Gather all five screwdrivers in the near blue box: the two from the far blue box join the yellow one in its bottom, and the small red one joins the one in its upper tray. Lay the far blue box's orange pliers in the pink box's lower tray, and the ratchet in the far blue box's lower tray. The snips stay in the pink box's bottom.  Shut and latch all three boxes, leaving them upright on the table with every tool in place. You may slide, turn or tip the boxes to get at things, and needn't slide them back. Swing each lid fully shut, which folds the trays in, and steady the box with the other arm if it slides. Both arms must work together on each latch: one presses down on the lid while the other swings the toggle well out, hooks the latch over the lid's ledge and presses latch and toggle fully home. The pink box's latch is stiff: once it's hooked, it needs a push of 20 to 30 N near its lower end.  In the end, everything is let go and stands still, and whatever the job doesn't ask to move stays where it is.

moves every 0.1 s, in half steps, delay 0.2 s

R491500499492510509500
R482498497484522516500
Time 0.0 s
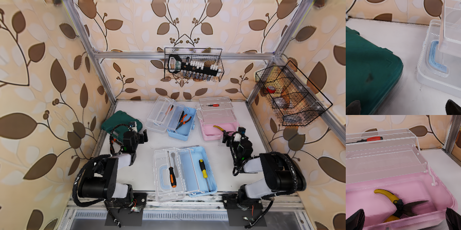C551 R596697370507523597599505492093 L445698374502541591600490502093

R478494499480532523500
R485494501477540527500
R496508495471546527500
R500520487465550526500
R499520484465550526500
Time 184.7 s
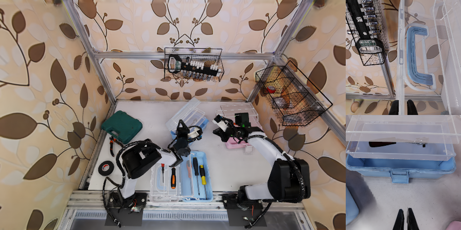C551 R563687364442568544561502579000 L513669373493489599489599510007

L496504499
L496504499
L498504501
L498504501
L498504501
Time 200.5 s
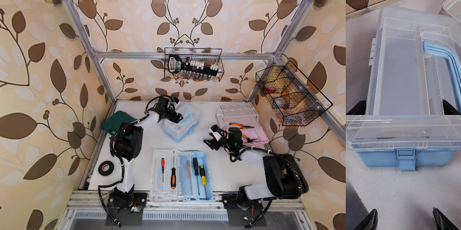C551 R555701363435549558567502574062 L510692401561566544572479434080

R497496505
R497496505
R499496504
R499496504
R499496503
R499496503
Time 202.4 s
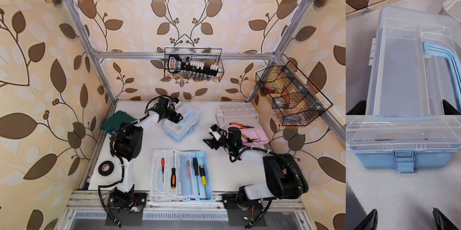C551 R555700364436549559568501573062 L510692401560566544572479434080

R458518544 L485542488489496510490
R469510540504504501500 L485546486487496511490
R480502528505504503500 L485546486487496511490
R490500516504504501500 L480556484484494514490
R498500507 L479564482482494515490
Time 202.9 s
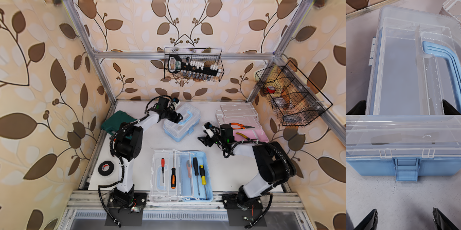C551 R547705371435549557567502574062 L510692401560566544572479434080

R499500504 L477570480480494517490
L477570480480494517490
L474576479478492518490
L473582477477492518490
L470586474477492520490
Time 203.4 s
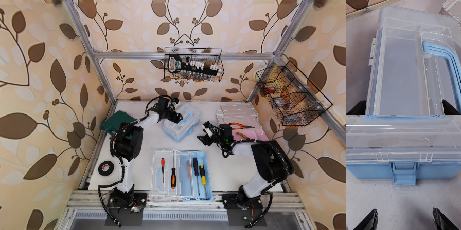C551 R546704372435549559568501574062 L510692401560566544572479434080

R498504501 L468592473475492521490
R499504498 L468594473473492521490
L468594473473492521490
L468594473473492521490
L468592473473492521490
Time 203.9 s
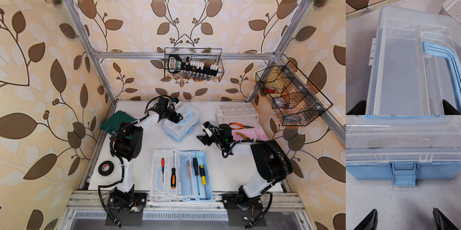C551 R546704373436548559568501573062 L510692401560566544572479434080

L468592473475492521490
L468592473475492521490
L468594473473492521490
L468592473473492521490
L468592473473492521490
R489524510504500507500 L470592472475492521490
R475546521510500511500 L468592473475492521490
R465566528511498515500 L468592473473492521490
R465560526514498516500 L468594473473492521490
R473522526518500515500 L468592473475492521490
R471492533521500514500 L468592473473492521490
R470482537518500511500 L468594473473492521490
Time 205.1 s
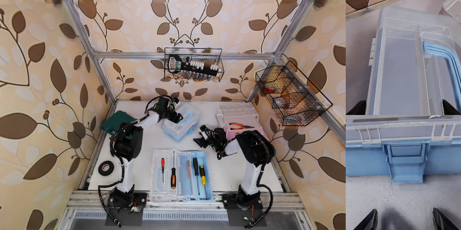C551 R541718376433545559568504574062 L510692401560566544572479434080

R473488534513502508500 L468592473475492521490
R478492530508502506500 L468592473473492521490
R482494523 L468592473473492521490
R484498522 L468592473475492521490
R487500519 L468592473473492521490
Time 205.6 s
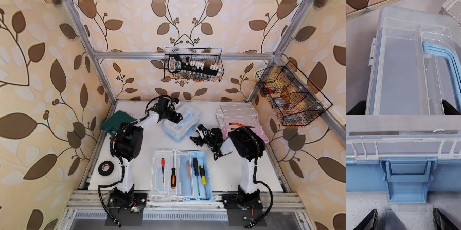C551 R536718381430536562567501574062 L510692401560566544572479434080

R489502516 L468594473473492521490
R490502514 L468594473473492521490
R488502515 L468592473473492521490
R491508511 L468592473475492521490
R497512505495502497500 L470592472473492521490
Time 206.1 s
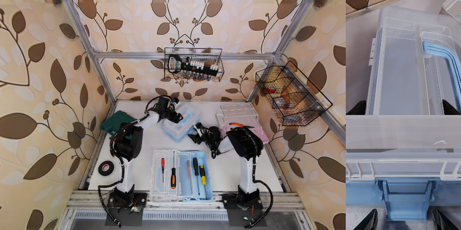C551 R533716384430534563567501574062 L510692401560566544572479434080

R502518499492502496500 L468592473473492521490
R502518499492502496483 L468592473473492521490
R502516499495502497483 L468592473475492521490
R502514499495500497491 L470592472475492521490
R500512500 L470594472473492521490
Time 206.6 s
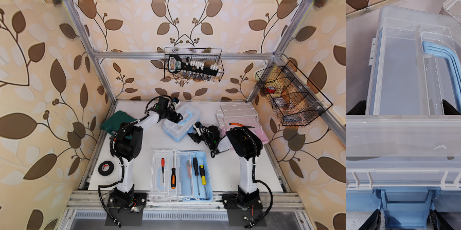C551 R532716385430534563567500574051 L510692401560566544572479434080

R501512497 L468594473473492521490
R501512497 L468592473475492521490
R503510497 L468592473475492521490
R503510497 L468594473473492521490
R503510497 L470594472473492521490
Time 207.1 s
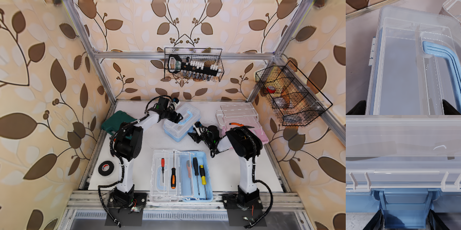C551 R532716385430534563567500574047 L510692401560566544572479434080

R503510497 L470592472475492521490
R503510497 L468594473473492521490
R503510497 L468594473473492521490
R503510497 L468592473475492521490
R501510496 L470592472475492521490
R501508496 L470594472473492521490
R501508496 L468594473473492521490
R503508495 L470592472473492521490
R501508496 L470592472475492521490
R501508496 L470592472473492521490
R501508496 L468594473473492521490
R501508496 L468592473475492521490
R501508496 L468594473473492521490
R501508496 L470592472473492521490
R501508497 L468592473475492521490
R501506497 L468592473475492521490
R501506497 L468594473473492521490
R501504496 L468592473473492521490
R501506496 L468592473475492521490
R501504497 L470592472475492521490
R501506497 L470592472475492521490
R501504497 L468592473473492521490
R499504496 L468594473473492521490
R504500492491500492500 L468592473475492521490
R508498491487500485500 L470592472475492521490
R513496487479500480500 L470594472473492521490
R515494487477502476500 L470594472473492521490
R516492486475502475500 L468592473475492521490
R516490486477502474500 L468592473475492521490
R516488486477502474500 L468594473473492521490
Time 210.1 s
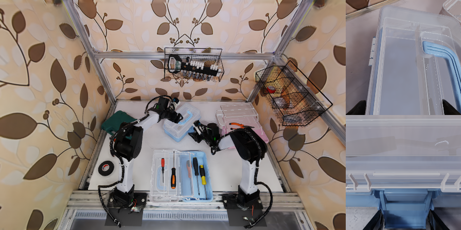C551 R533715384434546559567500574047 L510692401560566544572479434080

R518484485477502474500 L468592473473492521490
R520480483477502474500 L470592472475492521490
R520476483477502474500 L468592473475492521490
R520472483477502474500 L468594473473492521490
R520468483479502475500 L468594473475492521490
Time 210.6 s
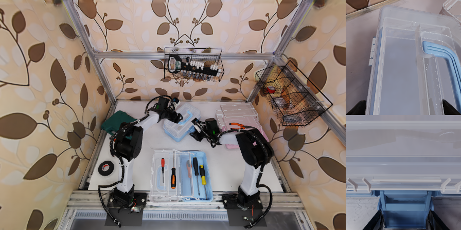C551 R535715383442564551567501574047 L510692401560566544572479434080

R520464483479502475500 L468592473475492521490
R520458483479502475500 L468594473475492521490
R518454484482502478500 L468592473475492521490
R515452487485502480500 L468594473473492521490
R511452490489502485500 L468594473475492521490
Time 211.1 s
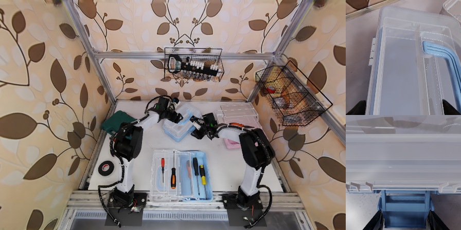C551 R537712381454579540567501575047 L510692401560567544572479434080

R508450493492502490500 L468592473475492521490
R503448497 L468594473475492521490
R500444500 L468594475475492521490
R499448503 L468594475475492521490
R497450503 L467594475475492521490
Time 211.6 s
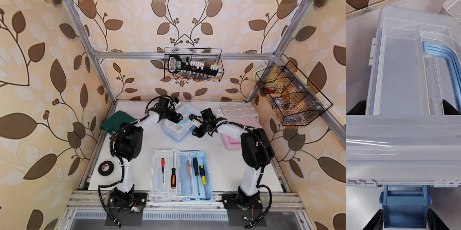C551 R539709379462586533567501574047 L510692401560567544572479434080

R496452506506502504500 L467592475475492521490
R496454506506502504500 L467594475475492521490
R496454506506502504500 L467592475475492521490
R496456506508502504500 L467592475475492521490
R494456506508502506500 L467592475475492521490
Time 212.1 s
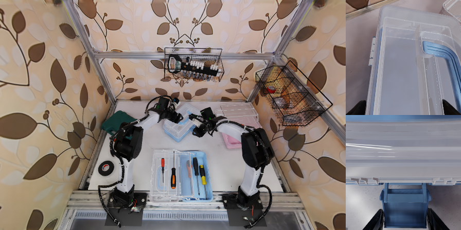C551 R539708379463587532567501574047 L510692401560567544572479434080

R494458506508502506500 L467594475475492521490
R494458506508502506500 L467594475475492521490
R494460506508502506500 L468594475475492521490
R494460506508502506500 L467592475475492521490
R492456509508502506500 L467592475475492521490
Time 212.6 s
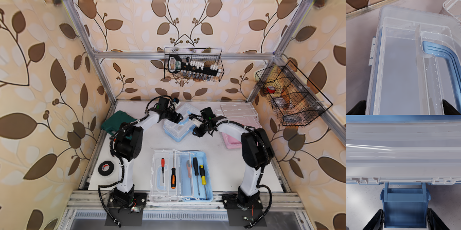C551 R539708379463587532567501574047 L510692401560567544572479434080

R493452511508502506500 L467592475475492521490
R491450511508502506500 L467592475475492521490
R488446515508502506500 L468592475475492521490
R488450515509502508500 L467594475475492521490
R488454515509500510500 L467594475475492521490
R487458517511500509500 L467594475475492521490
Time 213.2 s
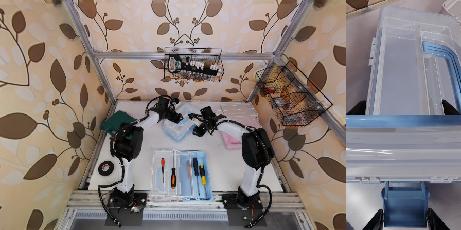C551 R539706379465588531567501574047 L510692401560567544572479434080

R487458517511500509500 L467592475475492521490
R487458517511500509500 L467592475475492521490
R487460517512500511500 L467592475475492521490
R487462517512500511500 L467592475475492521490
R487464517511500509500 L467594475475492521490
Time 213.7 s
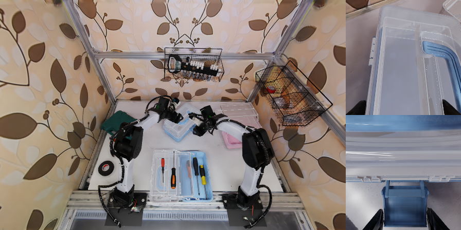C551 R539705379465589530567501574047 L510692401560567544572479434080

R488468515509500510500 L467592475475492521490
R488474515509500508500 L467594475475492521490
R490484514508498506500 L467592475475492521490
R489492512506498504500 L467592475475492521490
R491496511506498504500 L467592475475492521490
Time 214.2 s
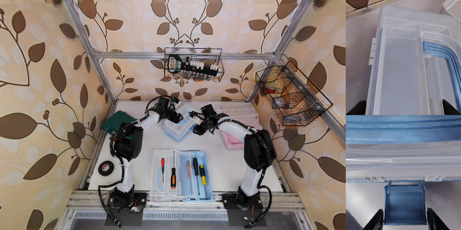C551 R539702379464587532568501573047 L510692401560567544572479434080

R491496511505498503500 L467592475475492521490
R491496511505498503500 L467594475475492521490
R491496511505498503500 L467592475475492521490
R491498511505498503500 L467592475475492521490
R493498511505498503500 L467592475475492521490
R493498511505498503500 L467594475475492521490
R492498509 L468592475475492521490
R494500508 L468594475475492521490
R496500508 L470592474475492521490
R496502506 L470594474475494519490
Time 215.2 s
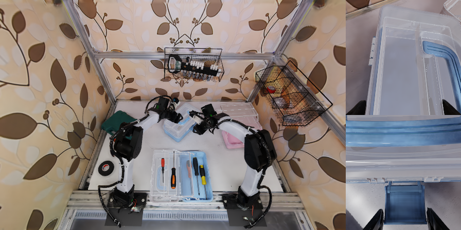C551 R539701379463587533568501573047 L510692401560567544573479435080

R497502505 L472592473475494519490
R499504503 L474594473475494519490
R501504502 L476592472475496519490
R502506499 L476592472475496519490
R502506499 L478592471475496519490
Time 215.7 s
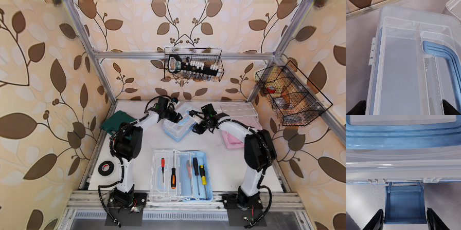C551 R538700380461586534567501574047 L509692401559567545573479435080

R502506499 L478592471475496519490
R502506499499502498523 L478592471475496519490
R502506499499502498523 L478592471475496519490
R510514492494502494513 L478592471475496519490
R523528480488504489500 L478594471475496519490
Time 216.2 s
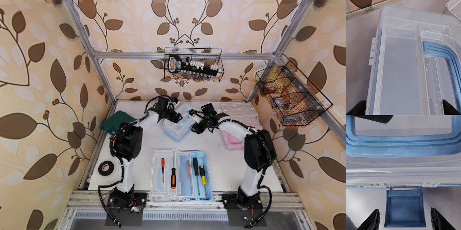C551 R536698382458583537567500575063 L509692401559567545574479436080

R524530477485504488500 L478592471475496519490
R525530479486504490500 L478592471475496519490
R522528482488504489500 L478592471475496519490
R519522487491504492500 L478594471475496519490
R527516474504502507500 L478592471475496519490
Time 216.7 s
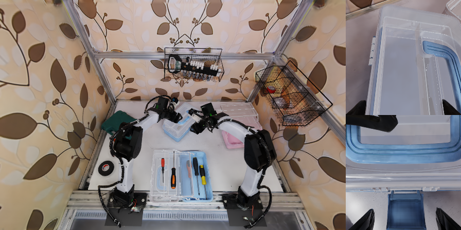C551 R536698382459583536567500575069 L509692401559567545574479436080

R540510462518502522500 L478592471475496519490
R542498456530500534500 L478592471475496519490
R527460480547498546500 L478592471475496519490
R496446514559496552492 L478592471475496519490
R480452528562494553492 L478592471475496519490
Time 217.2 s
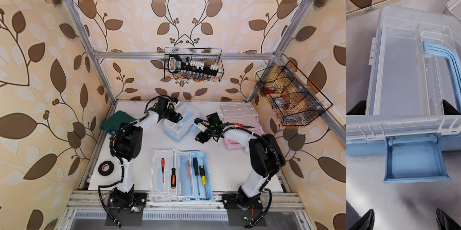C551 R546709370458584535569505572069 L509692401559567545574479436080

R473462532561494551485 L478592471475496519490
R473462534561494551489 L478594471475496519490
R469456540558494548467 L478592471475496519490
R469452540552494544472 L478592471475496519490
R470440537547494535486 L478592471475496519490
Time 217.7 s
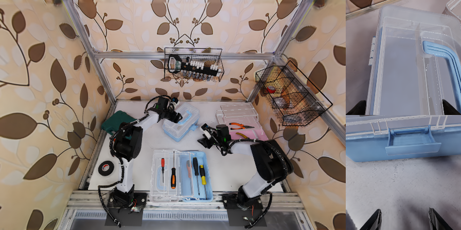C551 R547713369441560553569505572045 L509692401559567545574479436080

R473434534539494527500 L478592471475496519490
R476440529531496517500 L478594471475496519490
R477452525523496513500 L478592471475496519490
R478462522518496509500 L478592471475496519490
R481466519515496508500 L478592471475496519490
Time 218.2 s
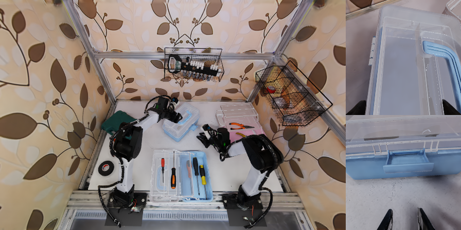C551 R544711373433542561569503573025 L509692401559567545574479436080

R484464516515496506500 L478592471475496519490
R485466513513496506500 L478592471475496519490
R487468511513496506500 L478592471475496519490
R487468511513496506500 L478592471475496519490
R488470508512496504500 L478592471475496519490
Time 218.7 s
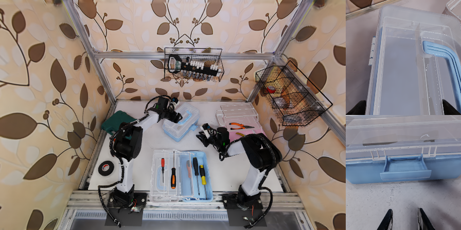C551 R543710375433541562569503572025 L509692401559567545574479436080

R488474508510496505500 L478592471475496519490
R491480505508496504500 L478592471475496519490
R494486502505498503500 L478592471475496519490
R497494499 L478594471475496519490
L478592471475496519490
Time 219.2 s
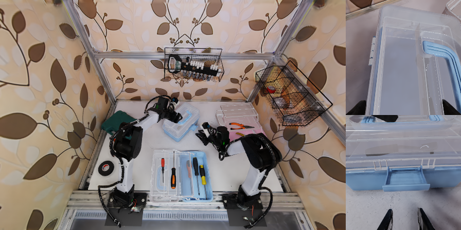C551 R542707376431536563568501573025 L509692401559567545574479436080

L478592471475496519490
L478592471475496519490
L478592471475496519490
R492498509500498500500 L478592471475496519490
R484496520500496500500 L478592471475496519490
R479486526 L478592471475496519490
R480488521497496497500 L478592471475496519490
R487490511492496496500 L478592471475496519490
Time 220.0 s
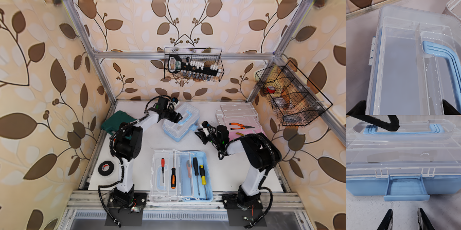C551 R540704378430533563567500574025 L509692401559567545574479436080

R491486505491498497500 L478592471475496519490
R493476504492500496500 L478592471475496519490
R491464505 L478592471475496519490
R488462508 L478592471475496519490
R487468513 L478592471475496519490
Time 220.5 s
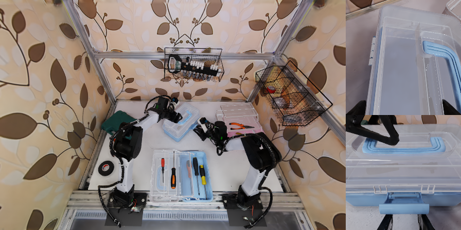C551 R537700381429535561565501576025 L509692401559567545574479436080

R490482514 L478594471475496519490
R490490516495504497500 L478592471475496519490
R490494516495504497500 L478592471475496519490
R489496518497504497500 L478592471475496519490
R494502515497504497500 L478592471475496519490
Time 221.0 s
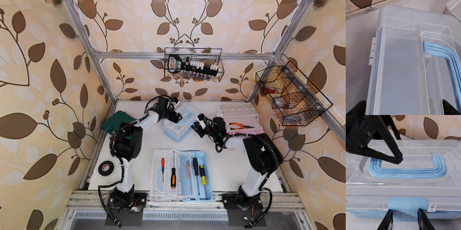C551 R533694383428534560564501577025 L509692401559567545574479436080

R499512511494506496500 L478592471475496519490
R511508503492506496500 L478592471475496519490
R518496496492506496500 L478592471475496519490
R511482501501504504500 L478592471475496519490
R507466508508506512500 L478592471475496519490
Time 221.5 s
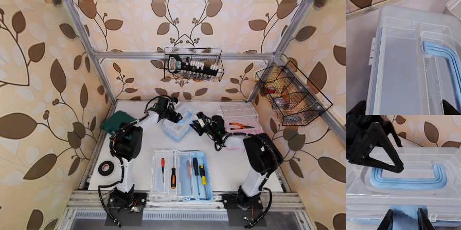C551 R531692384427533560564501577025 L509692401559567545574479436080

R497472516510504511500 L478592471475496519490
R491482518507504508500 L478594471475496519490
R494494515 L478592471475496519490
R496502512 L478592471475496519490
R499512511 L478592471475496519490
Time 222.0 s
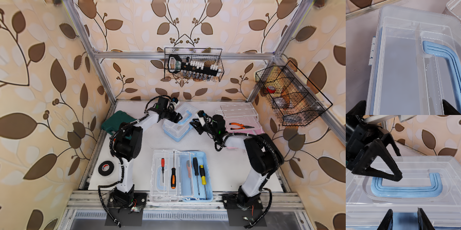C551 R531687386426528562565501576025 L509692401559567545574479436080

R501518510 L478592471475496519490
R501526510 L478592471475496519490
R503530508 L478592471475496519490
R504526507 L478592471475496519490
R505526503 L478592471475496519490
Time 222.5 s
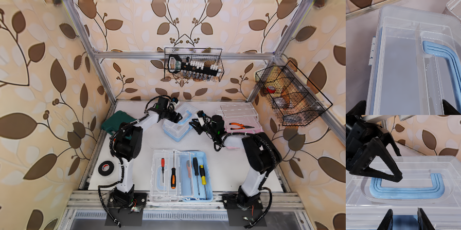C551 R530689386426527562564501576025 L509692401559567545574479436080

R506530500 L478592471475496519490
R508532499 L478592471475496519490
R508538497497504497500 L478594471475496519490
R508538497497504497500 L478592471475496519490
R510538499495504497500 L478594471475496519490
